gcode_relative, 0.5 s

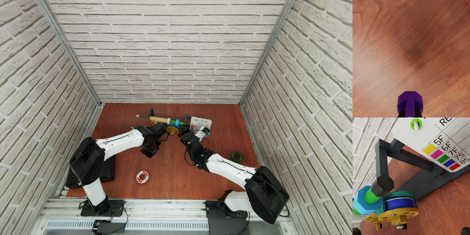R 338 -118 168, 87 14 -47, -31 -57 -76, 92. L 279 79 74, 16 -1 -99, 79 -60 13, 6. Camera -112 -58 881, 63 0 -78, 1 -100 0

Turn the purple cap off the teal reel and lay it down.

T1 G91 G1 X-6.9 Y8.0 Z-9.6 A-18.5 B-4.9 C1.0 S92.5
T2 G91 G1 X5.3 Y7.5 Z-37.2 A-0.3 B1.8 C2.2 S0.0
